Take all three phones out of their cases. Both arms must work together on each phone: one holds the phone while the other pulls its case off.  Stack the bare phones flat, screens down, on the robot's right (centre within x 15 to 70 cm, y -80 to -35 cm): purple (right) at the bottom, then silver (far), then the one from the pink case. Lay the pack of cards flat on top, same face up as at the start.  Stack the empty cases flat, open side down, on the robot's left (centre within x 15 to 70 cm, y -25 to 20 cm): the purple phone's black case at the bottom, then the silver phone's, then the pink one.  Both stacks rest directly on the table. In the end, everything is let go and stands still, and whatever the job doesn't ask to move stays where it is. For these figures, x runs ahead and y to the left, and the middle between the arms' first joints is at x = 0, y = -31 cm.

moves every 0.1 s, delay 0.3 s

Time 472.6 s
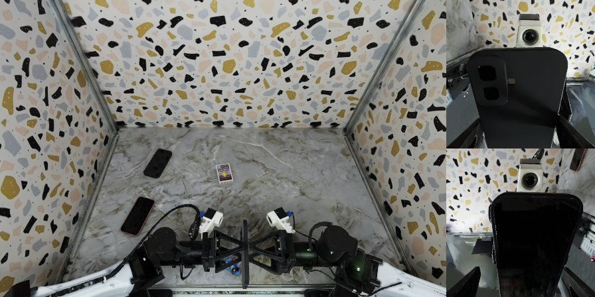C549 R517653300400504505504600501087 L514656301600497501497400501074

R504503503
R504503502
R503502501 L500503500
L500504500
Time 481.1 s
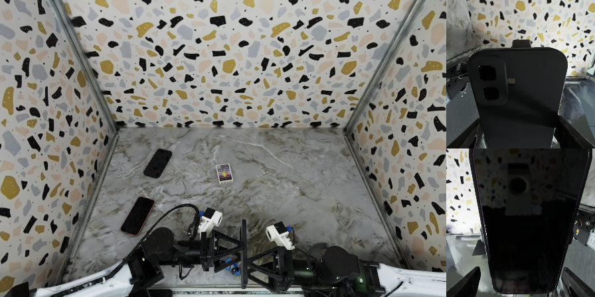C549 R514652292400502509502600499086 L513655301600495501495400501074

R502505501499503498500
R501505503499503498500
R501505503
R501504502
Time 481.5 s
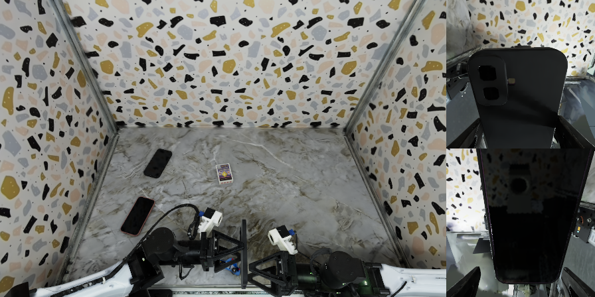C549 R515652289400502509502600500086 L513655301600495501495400501074

R501504501
R501503500
R500503500
R500502500
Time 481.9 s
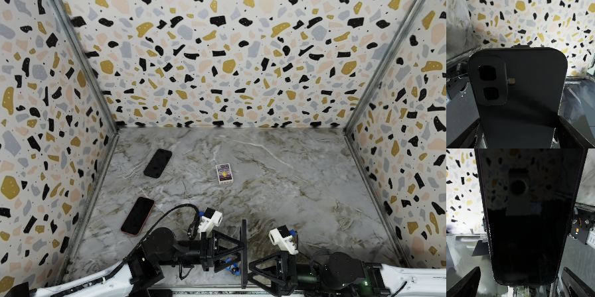C549 R516652290401503511503600499086 L513655301600495501495400501074

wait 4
R498502500
R496503500
R494502500
R493501501
R494499500
R497496500501499503500
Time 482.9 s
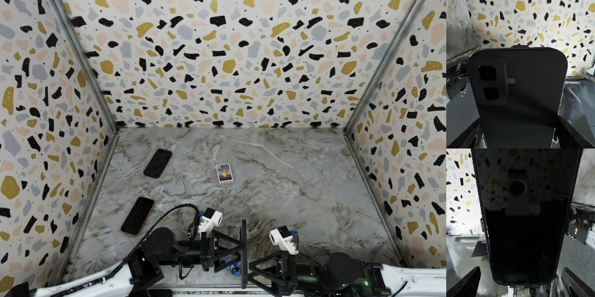C549 R516653290401504511504600499086 L513655301600495501495400501074

R498494500501499504500
R499494500501499504500
R499496499501499503500
R499497499
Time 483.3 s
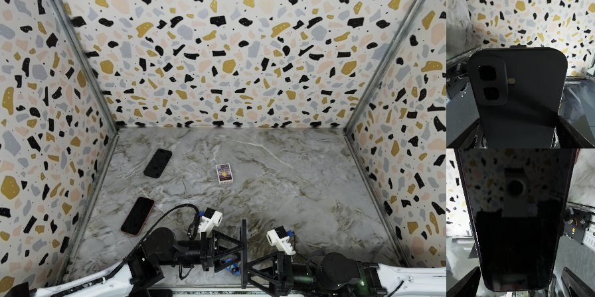C549 R514654290401505511505600499086 L513655301600495501495400501074

hold
hold
R499502499
R500502499
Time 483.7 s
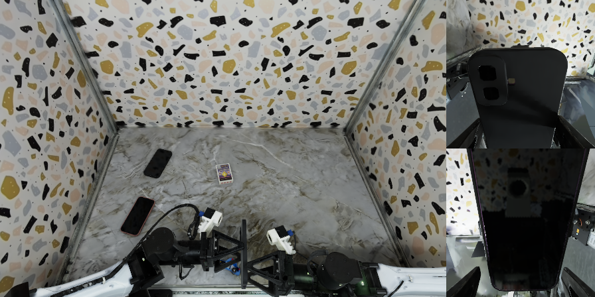C549 R514653290401503511502600499086 L513655301600495501495400501074

R500502500
R500502500
hold
hold
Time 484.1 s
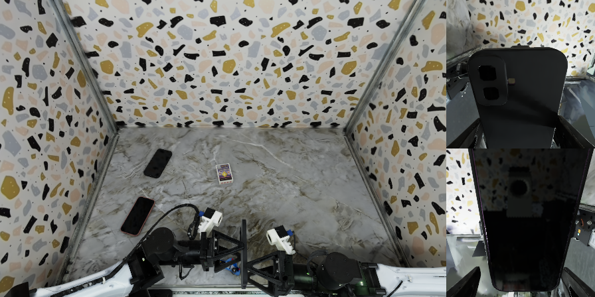C549 R514652290401502511502600499086 L513655301600495501495400501074

hold
R500501501500501500468
R500501500500500500468
R500498500500500500482
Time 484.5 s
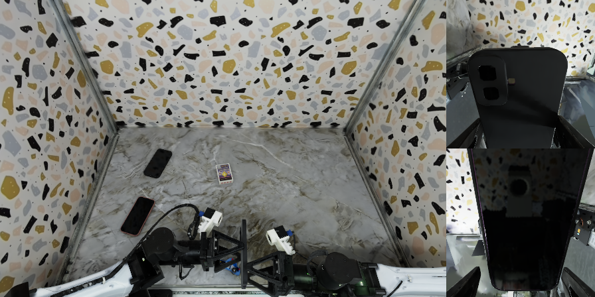C549 R514653290401502510502600500086 L513655301600495501495400501074

R500498500499500500482
R500499500499500500482
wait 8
R500499500500500500514
R500499500500500500514
R500498500500500500512
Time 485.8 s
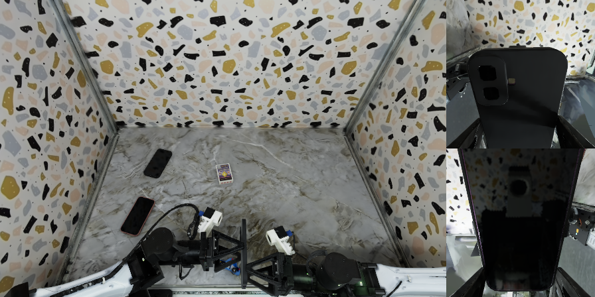C549 R514653290401503511503600500074 L513654301600495501495400501074

hold
hold
hold
hold
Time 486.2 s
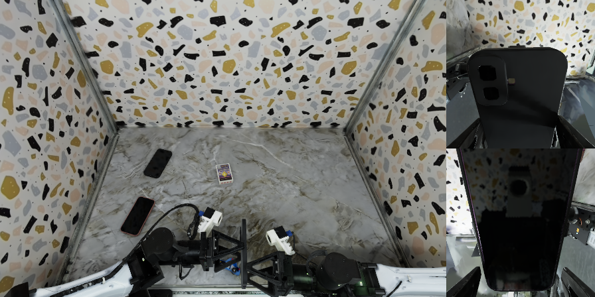C549 R514653290401503511503600499086 L513654301600495501495400501074

R500498500
hold
hold
hold
R502499497
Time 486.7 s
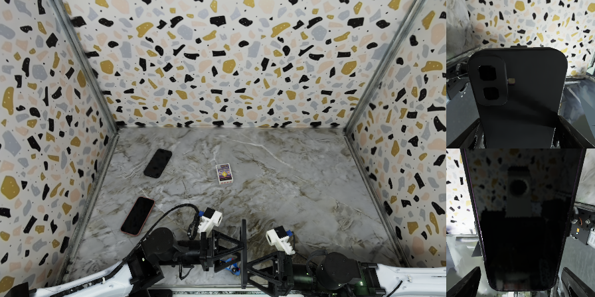C549 R514653290401503511503600499086 L513654301600495501495400501074

R503499495
R503499494
R504499493
R504498493
R504499494
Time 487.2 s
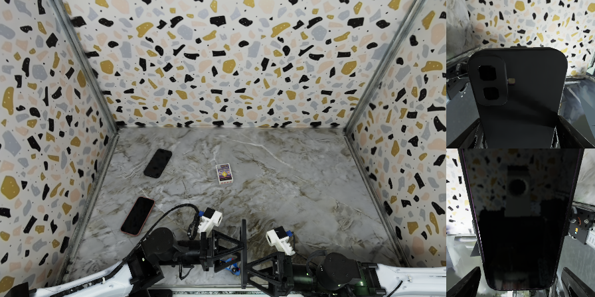C549 R514654289401504510504600499086 L513654301600495501495400501074

R503500498
R502500501500503500500
R501500502
hold
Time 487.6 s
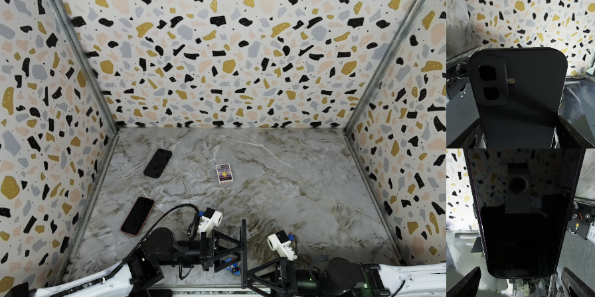C549 R515653286400503508503600499086 L513654301600495501495400501074

hold
hold
hold
hold
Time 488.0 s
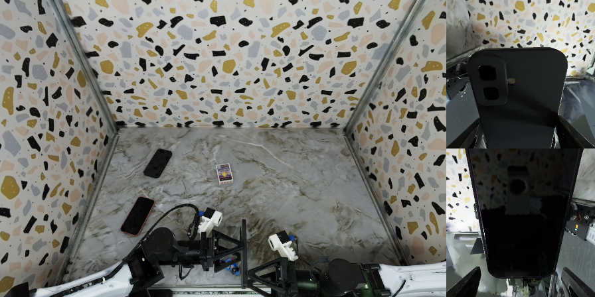C549 R515653286401504510504600500086 L513654301600495501495400501074

hold
hold
hold
R499500500
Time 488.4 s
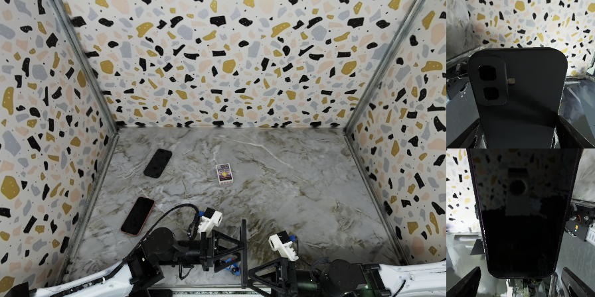C549 R515653286401504511503600500086 L513654301600495501495400501074

R497501500
R495500500
R495499500
R495498500
R497496500
R498494500500500503500
R499493500500500503500
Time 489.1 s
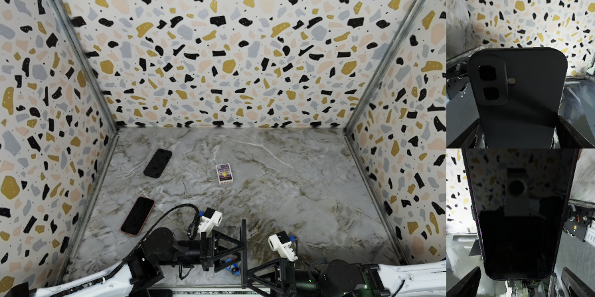C549 R515654286401505511505600500086 L513654301600495501495400501074

R499493500500500503500
R499495500
R499496500
hold
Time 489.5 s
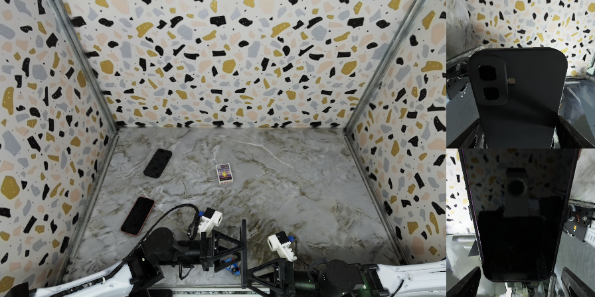C549 R514654286401504511504600500086 L513654301600495501495400501074

hold
hold
hold
hold
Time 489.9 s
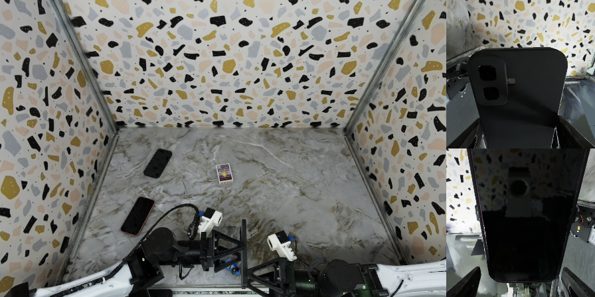C549 R514653286401502511502600500086 L513654301600495501495400501074

R500501500500500500469
R500501500500500500469
R500498500500500501482
R500498500500500501482
R500498500500500501482
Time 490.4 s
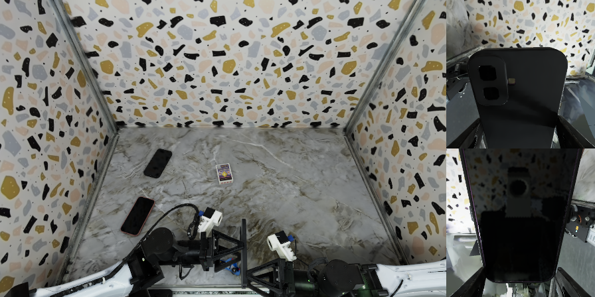C549 R514653286401504511504600500074 L513654301600494501494400501074

R500498500
R500498500
R500498500
R500498500
hold
R500498500
R500498500
R500498500
R500498500
R500498500
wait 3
R500498500500500501514
R500498500500500501514
R500498500500500501512
hold
hold
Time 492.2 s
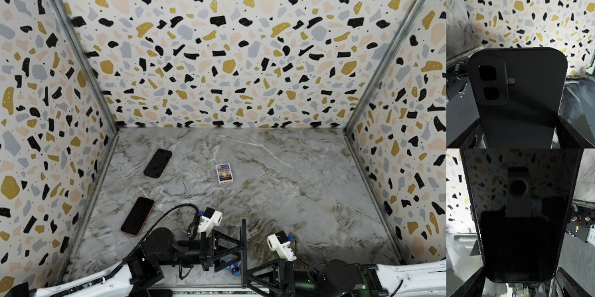C549 R514653286401503511503600500080 L513654301600495501495400501074

R500502500 L500498500
R500502500 L500498500
R500502500 L500498500
R500502500 L500498500
R500502500
R500502500 L500498500
R500502500
R500502500 L500498500
R500502500 L500498500
R500502500 L500498500
R500502500 L500498500
R500502500 L500498500
R500502500 L500498500
R500502500 L500498500
R500502504500500499491
R500502507500500499491
R500502506500499499494
R500502508
R500502508
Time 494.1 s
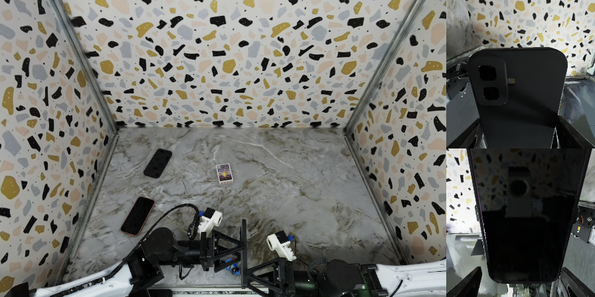C549 R514653287401503511503600500081 L513654301600495501495400501074

R500502508
R500502504
R500502501
R500502501
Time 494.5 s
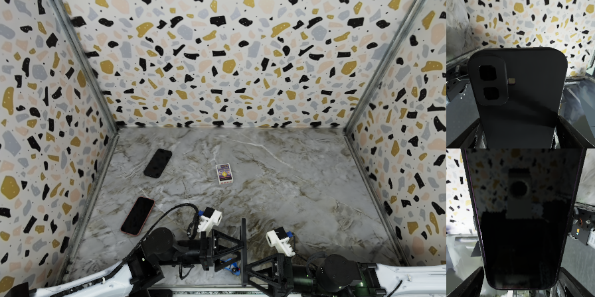C549 R514653289401503511503600500079 L513654301600494502494400500074

R500502501
R500502501
R500502501
R501502501
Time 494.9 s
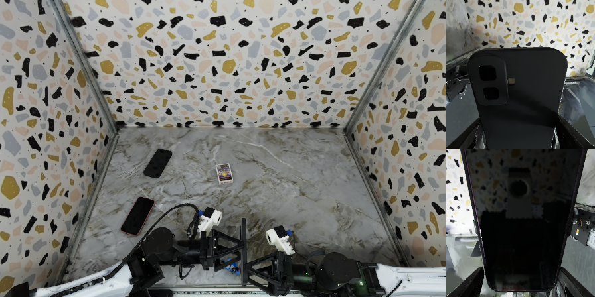C549 R514653290401503511503600500079 L513654301600494502494400500074

R501502501
R501502501
R500502501
R500502501
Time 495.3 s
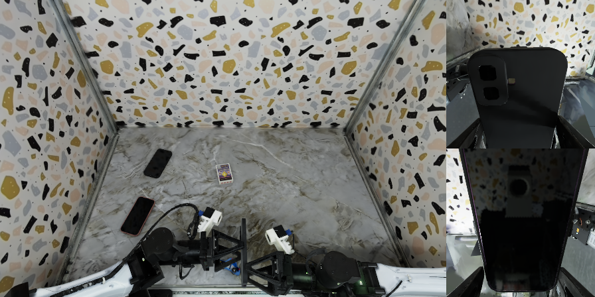C549 R514653290401503510503600500079 L513654301600494501494400500074

hold
hold
hold
hold
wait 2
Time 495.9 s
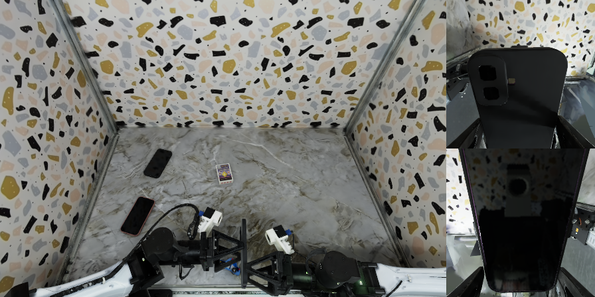C549 R514653290401503510503600499079 L513654301600495501495400501074

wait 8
R500500500500500500495
R500500500500500500495
hold
hold
hold
hold
hold
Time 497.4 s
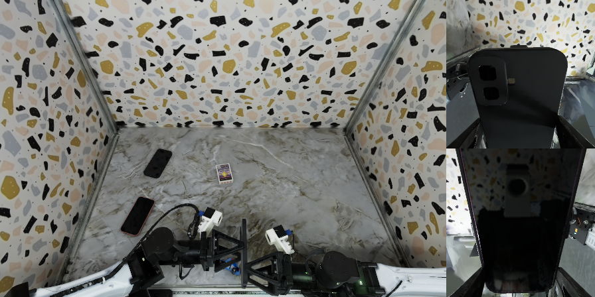C549 R514653290401504510504600499075 L513654301600495501495400501074

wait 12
R500499500500500501495
R500500500500500501495
R500499500500500501495
R500499500500500501506
R500499500
hold
hold
hold
hold
R500499500500500500490
hold
hold
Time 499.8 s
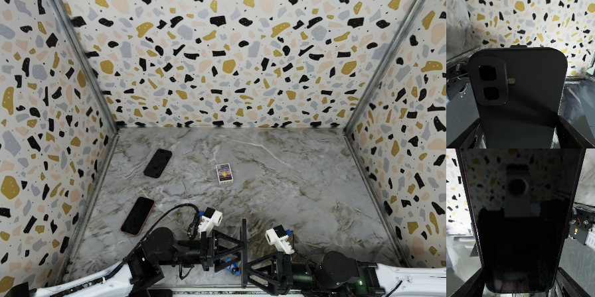C549 R514654290401504510504600499074 L513654301600495501495400501074

hold
hold
hold
hold
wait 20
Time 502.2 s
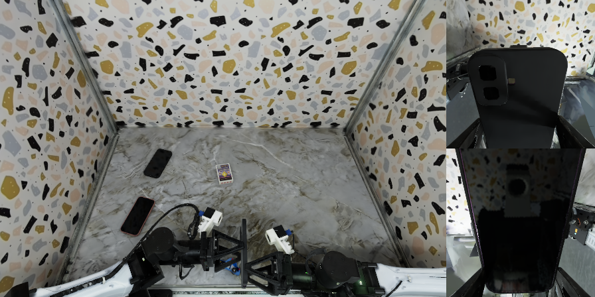C549 R514654290401504510504600499074 L513654301600495501495400501074

L500501500499501500514
L500500500500501500512
L500501500499500501509
L500504500
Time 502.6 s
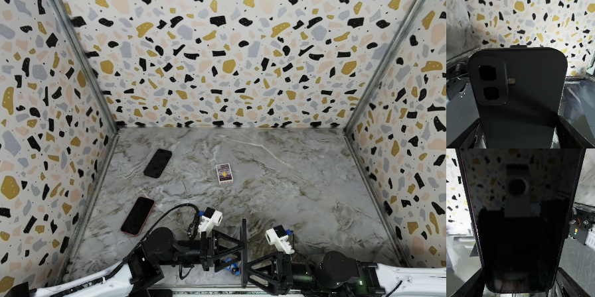C549 R514653290401504510504600500074 L513654301600495501495400501075

L500505500
L500506500498500502500
L500505500
L500505500
L500505500
L500504500
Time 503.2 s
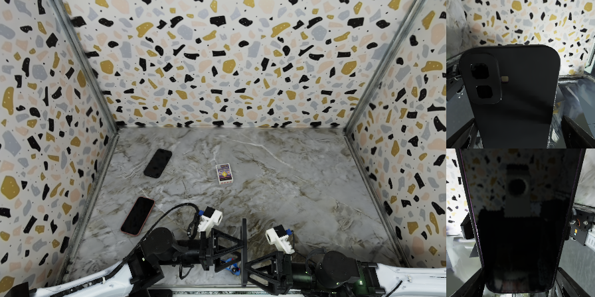C549 R514653290401504511504600500074 L513653301600493500493400500085

L500502500
hold
hold
hold
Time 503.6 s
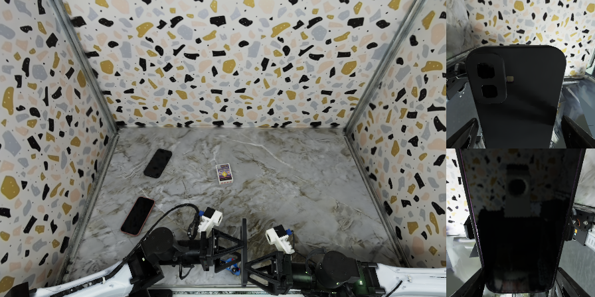C549 R514653290401504511504600500073 L513654301600494501494400501085

L497501500
L494501500
L494501500
L493504500
L493506500
L494506500
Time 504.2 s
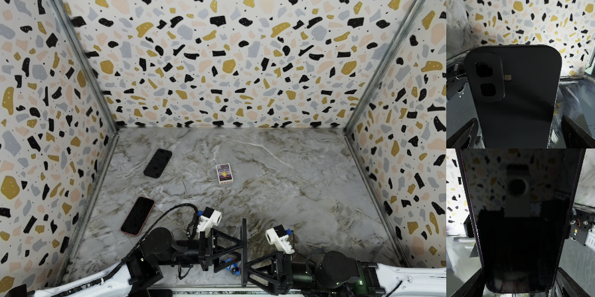C549 R514653290401504511504600500073 L512653301600494501494400501085

L497505499
L499506498
L499505499
L500505499
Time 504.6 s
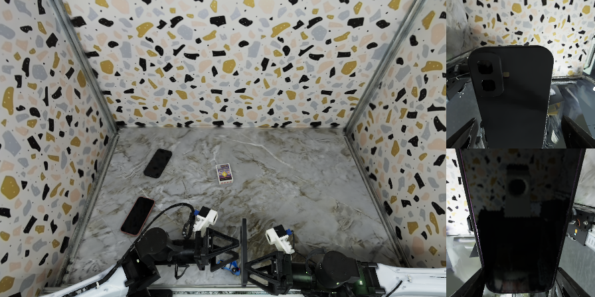C549 R514653290401504511504600500073 L510653301600493502493400500085

L500504500
L500503500
L500503500
hold
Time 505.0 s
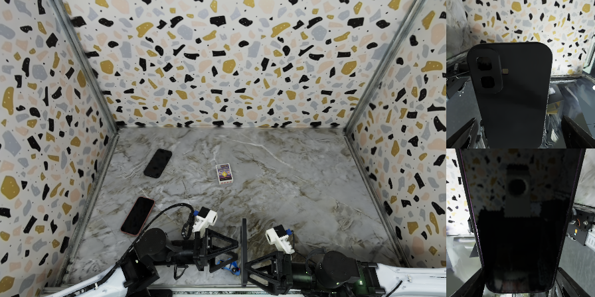C549 R514653290401504511504600500073 L510653301600493501493400500085

hold
hold
hold
L500500494501502500460
